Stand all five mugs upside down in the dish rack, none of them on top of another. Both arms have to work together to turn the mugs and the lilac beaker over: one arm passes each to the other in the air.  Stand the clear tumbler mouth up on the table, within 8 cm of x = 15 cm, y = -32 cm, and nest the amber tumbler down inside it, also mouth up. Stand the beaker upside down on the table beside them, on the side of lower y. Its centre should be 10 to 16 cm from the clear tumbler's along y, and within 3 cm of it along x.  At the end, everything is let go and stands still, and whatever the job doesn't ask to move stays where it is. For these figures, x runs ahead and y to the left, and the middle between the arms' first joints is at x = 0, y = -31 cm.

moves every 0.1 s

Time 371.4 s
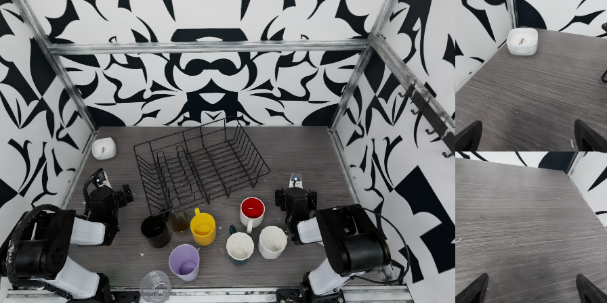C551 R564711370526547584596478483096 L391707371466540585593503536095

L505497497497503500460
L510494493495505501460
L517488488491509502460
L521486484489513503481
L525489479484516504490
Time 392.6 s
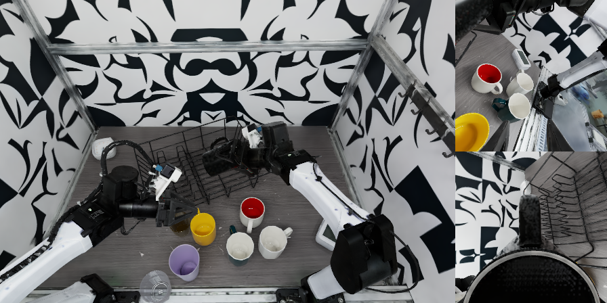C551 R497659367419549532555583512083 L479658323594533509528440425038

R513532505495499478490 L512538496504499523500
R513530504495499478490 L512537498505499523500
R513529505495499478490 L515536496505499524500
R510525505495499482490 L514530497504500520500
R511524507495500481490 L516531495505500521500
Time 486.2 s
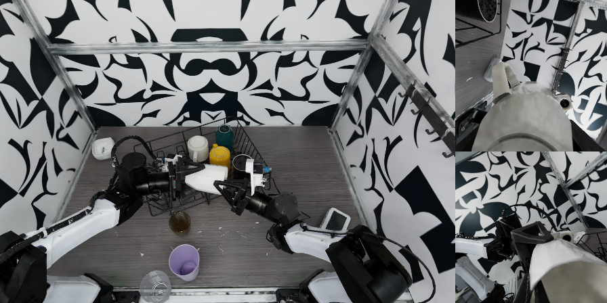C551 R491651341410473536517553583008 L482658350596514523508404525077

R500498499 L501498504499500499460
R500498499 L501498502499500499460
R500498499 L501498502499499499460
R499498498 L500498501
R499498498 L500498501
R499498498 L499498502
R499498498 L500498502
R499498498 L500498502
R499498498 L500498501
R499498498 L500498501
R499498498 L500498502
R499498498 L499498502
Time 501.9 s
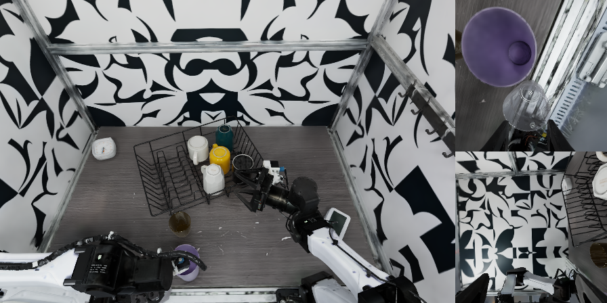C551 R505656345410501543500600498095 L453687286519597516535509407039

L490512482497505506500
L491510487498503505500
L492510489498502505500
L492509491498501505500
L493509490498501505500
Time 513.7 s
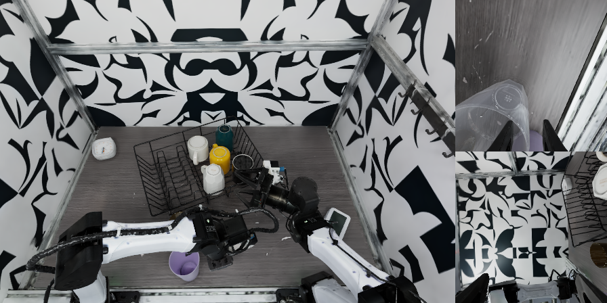C551 R505656345410501543500600498095 L495706308515598509526505403029

L496505499
L496503499
L496502499
L496499499
L496496500
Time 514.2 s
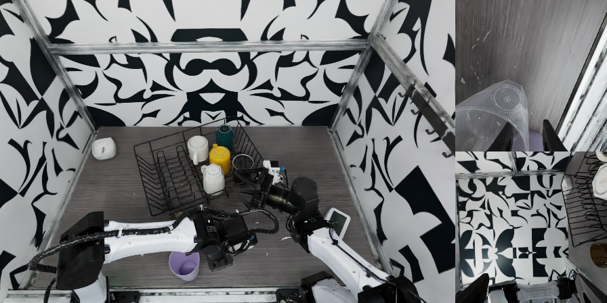C551 R505656345410501543500600498095 L495706308515599509525505403029

L496486500
L497476500
L500462500
L500452500
L490451493502497497500
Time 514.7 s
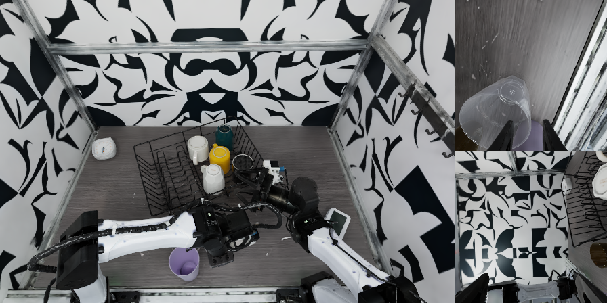C551 R505656345410501543500600498095 L496698309514599509525505403029

L478454487503494496500
L466461480504490494500
L462468478506487494500
L468480483505488496500
L474486487505487496508
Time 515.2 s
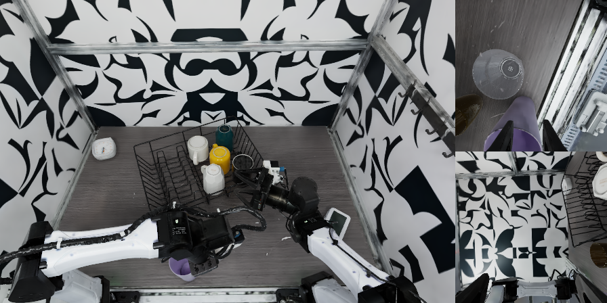C551 R505656345410501543500600498095 L486686301520597513533506406031

L477490491505487496508
L477492491506488496505
L481489492506490495500
L487491498505491495500
L488493499504492496500
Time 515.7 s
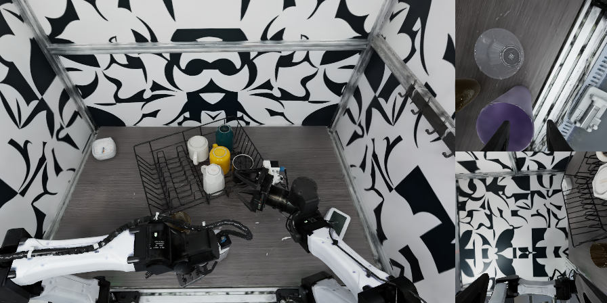C551 R505656345410501543500600498095 L479684297523596518541507409037

L489495500504492497500
L489494498504493497500
L490493498505494496500
L489494498505494496500
L488494499505494497500
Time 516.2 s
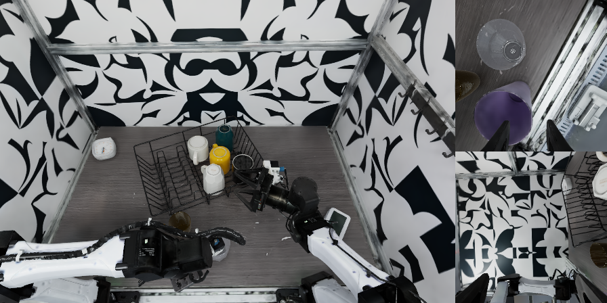C551 R505656345410501543500600498095 L476684295524595520545508411037

L491494501504494497500
L494495503504495498500
L495496503503496498500
L495497503503497499500
L495496503503497499500
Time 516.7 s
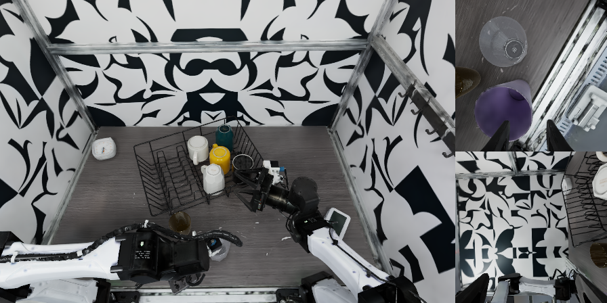C551 R505656345410501543500600498095 L475683294524594522548508412037

L496496503503497499500
L496496502503498499500
L497498502
L498500501
hold
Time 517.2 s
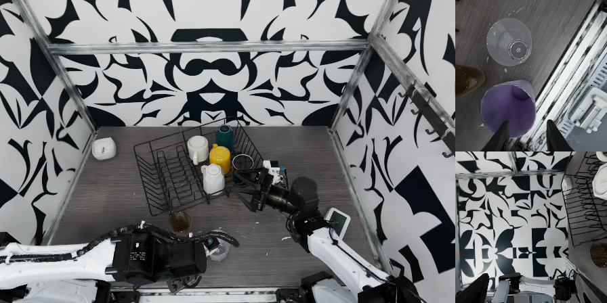C551 R505656345410501543500600498095 L474682295525594525550510414037

hold
hold
hold
L501507499
L501513499
L502522499499500499500
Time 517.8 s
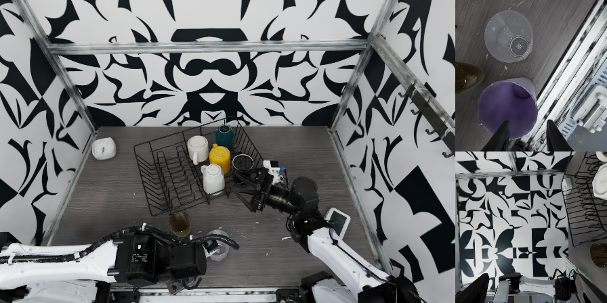C551 R505656345410501543500600498095 L473686295522594525549511414037

L506525500499500497500
L509525500499500496500
L512523500499500494500
L513517500499500494500
L512513500499500494500
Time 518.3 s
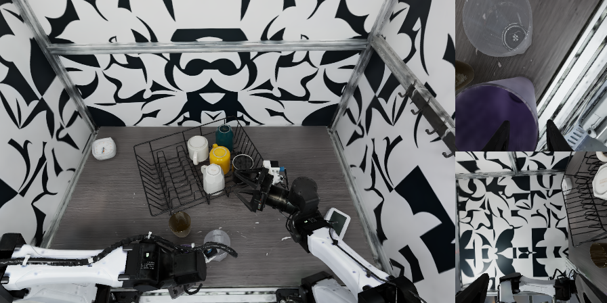C551 R505656345410501543500600498095 L471696295521594525549512414037

L512506500499500495500
L511503500499500496500
L510501500499500496500
L508501499499500497500
L506501499
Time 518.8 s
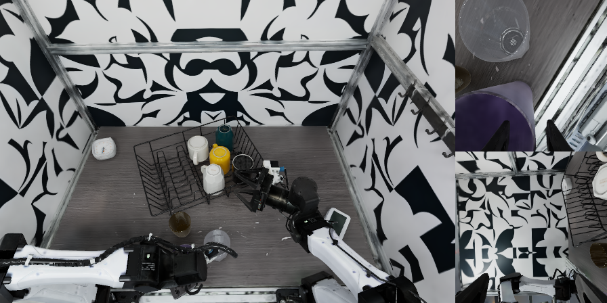C551 R505656345410501543500600498095 L473697295524594525549511414037

L506501499
L506501500
L505501500
L503502499498500499463
L502502498498500500463
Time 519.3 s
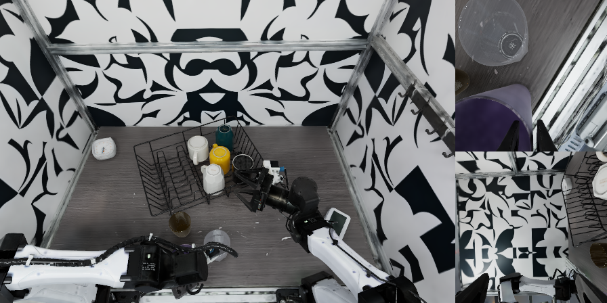C551 R505656345410501543500600498095 L474697295526593525550510414011

L501502498499501500483
L500501499499500500495
L500501499499500501495
L500501499499500500495
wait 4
L500495499
L500490499
L500477499
L500465499
L497454504502499496495
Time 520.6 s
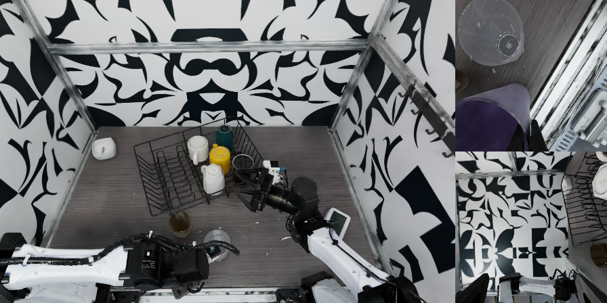C551 R505656345410501543500600498095 L475693294526594522549507413006

L492451506503499493495
L485452510504498488495
L483449513505497484495
L485449517507497479495
L488452520508498477495
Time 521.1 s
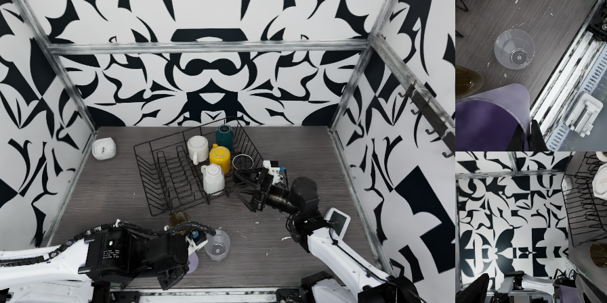C551 R505656345410501543500600498095 L471677297541587526554499416006

L492457524508498475495
L496462527508499474495
L502464529509500473495
L507462530510501471495
L511461531511502469495
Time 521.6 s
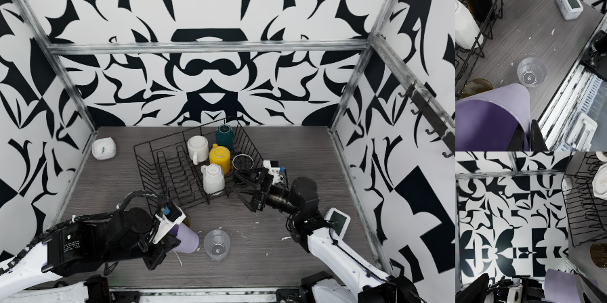C551 R505656345410501543500600498095 L466669308561572533559486421006

L513459532512503468495
L515458533513504467495
L516456532515504466495
L516454531516504465495
L516451530517505464495
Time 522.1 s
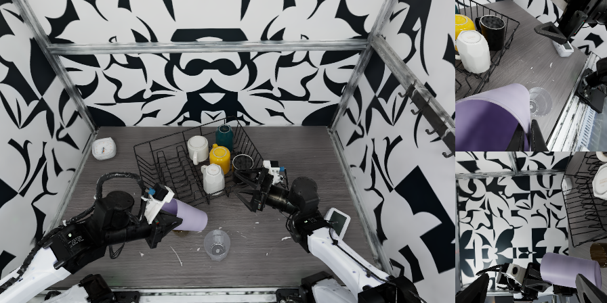C551 R505656345410501543500600498095 L467667322577550539558470424006

L515448529517504464495
L514445528517503463495
L513445525516503464495
L511444523516502464495
L508445514516502472495
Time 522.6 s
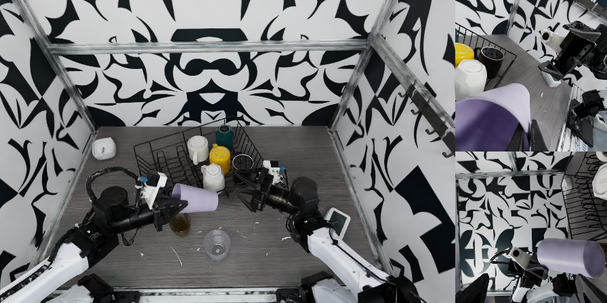C551 R505656345410501543500600498095 L471664334588522542548454425006

L507444511516501473495
L505445510516501474495
L503453509514500477495
L502458507513500479495
L503456504514500479495
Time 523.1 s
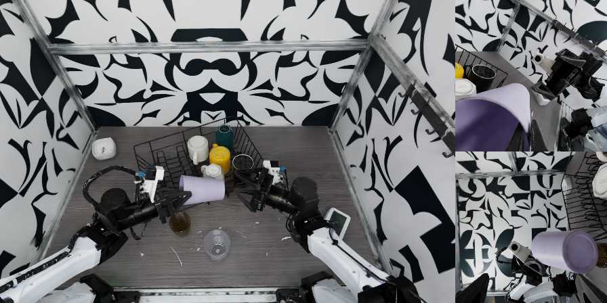C551 R505656345410501543500600498095 L473660339590502543537447424005

L503457504515499479495
L501461502514499483495
L501461500514499484495
L502460499514499483495
L504465499513499483495
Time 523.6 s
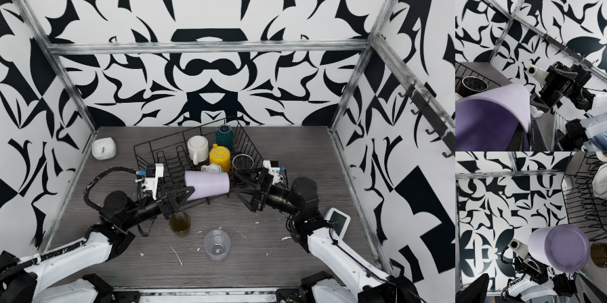C551 R505656345410501543500600498095 L476658341591490541529444422005

L501468499512499486495
L497466499512497488495
L495463498512497489495
L495467498511497491495
L495471498510497493495
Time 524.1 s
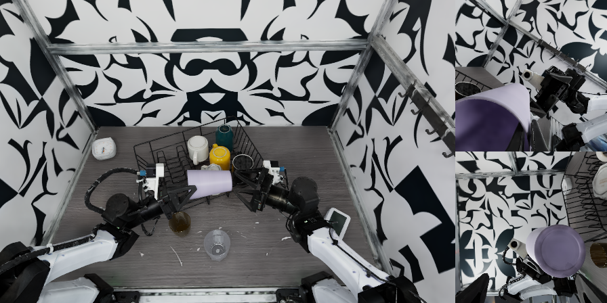C551 R505656345410501543500600498095 L477656341590483540525444421005

L496474499510496493495
L496476499509497494495
L497479498508497495495
L497485499505498497495
L499490499504499498495
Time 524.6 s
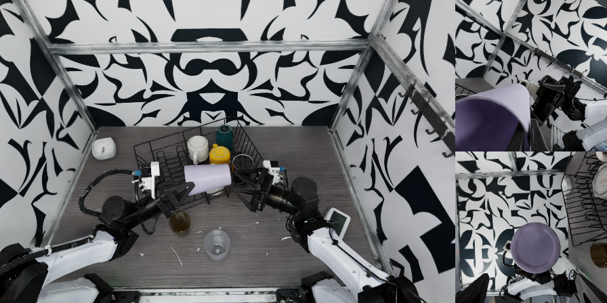C551 R505656345410501543500600498095 L476650340588476541524448418005

L500495500
hold
hold
L501501501
L501501501
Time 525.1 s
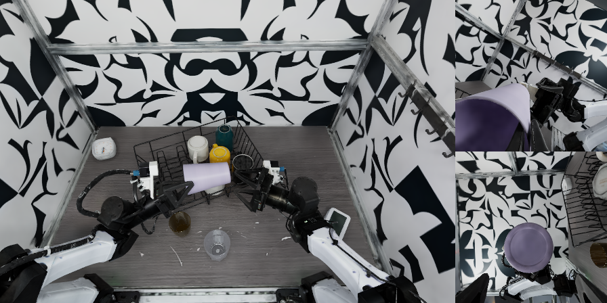C551 R505656345410501543500600498095 L476649340587474541524450417005

L501501501
L501501501
L501502501
L501503501
L501504501
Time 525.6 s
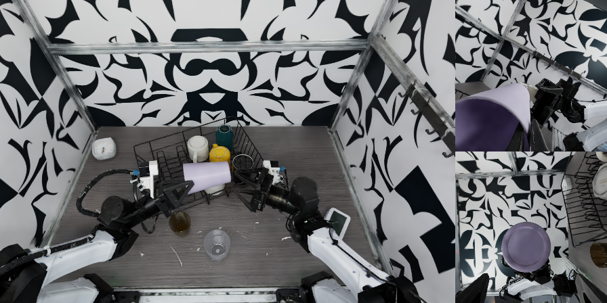C551 R505656345410501543500600498095 L476649340587474541524450417005

L501503501
L501503500
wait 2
R494498499
R489496498
R480494498501500499500
R476493502
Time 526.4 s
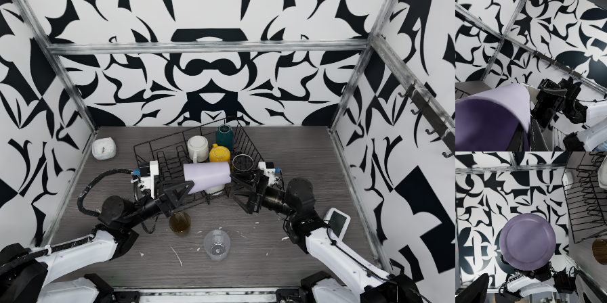C551 R500656343408501540500600498095 L476649341587475541525450417005

R477492509501503499500
R479493513501504499500
R483495517501505499500
R484495517502504499500
R491495514502504500500
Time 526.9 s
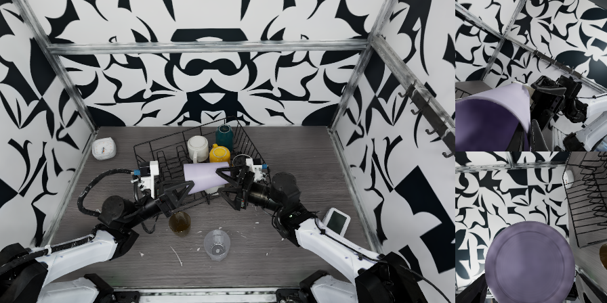C551 R492656346408504540502600496095 L476650341588475541525450417005

R493494513503503500500
R493492512504503501500
R492490511504502501500
R493490510504502502500
R495489510505502502500
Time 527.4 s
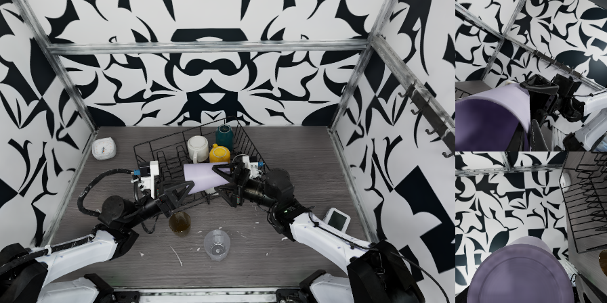C551 R489657350409505541503600494095 L476650341588475541524450417005

R496490511505502502500
R496491510505501502500
R497490510505501502500
R498490508505501502500
R499489506505501502500
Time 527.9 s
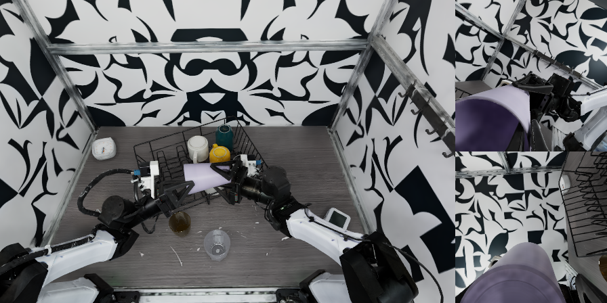C551 R488658352409505542503600494095 L476650341588475541524450417005

R499489503505501502500
R499489503505501502500
R499489503505501502460
R500490504505501502460
R500492503504501501460 L499498500
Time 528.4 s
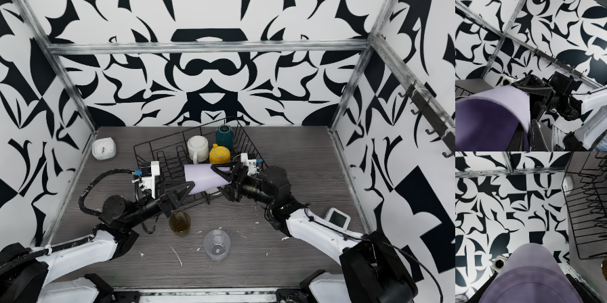C551 R488657352409504542502600496072 L476650341588476541525449417005

R500494502503500501460 L499497499
R499494502503500501460 L499497499
R499494502503500501460 L499497499
R499494501 L499497499
R501495501 L499497499
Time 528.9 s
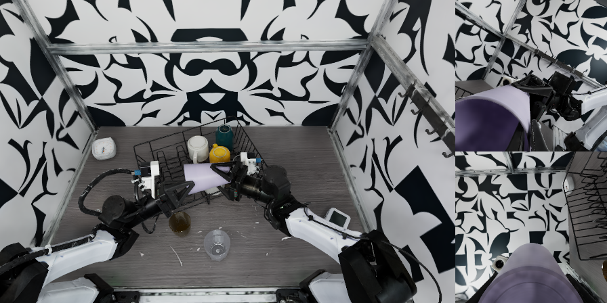C551 R488657353409503542502600497072 L476650341588476541525450417005

R501496501 L500498499
R501496501 L500498499
R500496500 L500498499
R500496500
R500497500
R501497501
R501497501
R500497501
R500497500
R500497500
R500497501
R500498500
R500498500
R500498501
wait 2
L500500500499500500533
L500500500499500500533
L500502501500500501524
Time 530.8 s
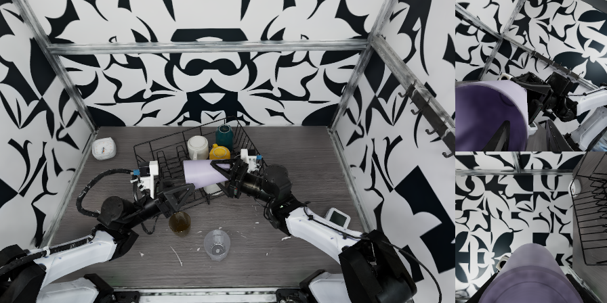C551 R488653354410498543499600503072 L476648340588474540523449417037

R500509498496499498490 L500504503
R500514497494499497490 L500505504501499503500
R500514497494499497490 L500505503501499503500
R500513497495499497490 L496505502501499503500
R500511497495499498490 L493505501
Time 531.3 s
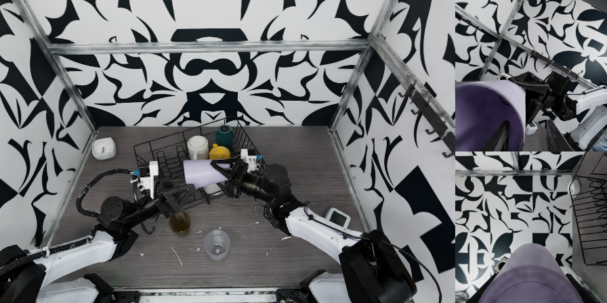C551 R488654354410500543500600501072 L476648340588474540523450417037

R502508496497499499490 L484505500
R504506495 L477505497
R508504494 L470508494
R511502492 L468512491496501502500
R515500489501499497490 L471516492492500504500
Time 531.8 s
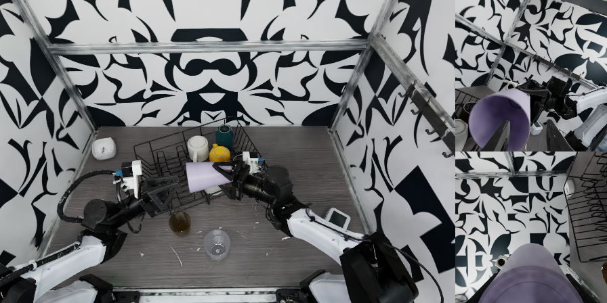C551 R490656353410502544502600498072 L465646340586472542526454415037

R516500486502498493490 L476518492489499507500
R518504484503498488490 L482523495484496510500
R519509482503497483490 L486533500480493512500
R521514482503497479490 L490542506476490514540
R521514481504497476490 L491546511474488516540
